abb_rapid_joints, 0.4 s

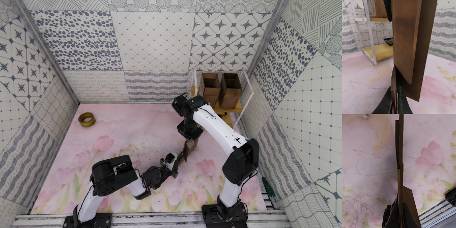R joints 29 99 100 -89 5 74, 286 -163 208, 6 -7 -100, -71 -70 1, 3. L joints -67 123 40 84 -18 2, 241 -121 109, 67 -74 -1, -74 -67 0, 9. Camera -133 -28 888, 64 -7 -76, -7 -100 2
T_ROB_R: MoveAbsJ [28.8,99.1,100.1,-89.1,5.2,73.8], vmax, fine, tool0;
T_ROB_R: g_MoveTo 3.0;
T_ROB_L: MoveAbsJ [-66.5,123.4,39.9,84.3,-18.3,2.1], vmax, fine, tool0;
T_ROB_L: g_MoveTo 8.8;

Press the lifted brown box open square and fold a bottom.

T_ROB_R: g_MoveTo 0.0;
T_ROB_L: MoveAbsJ [-66.4,122.7,39.9,83.5,-18.2,2.1], vmax, fine, tool0;
T_ROB_L: g_MoveTo 0.0;
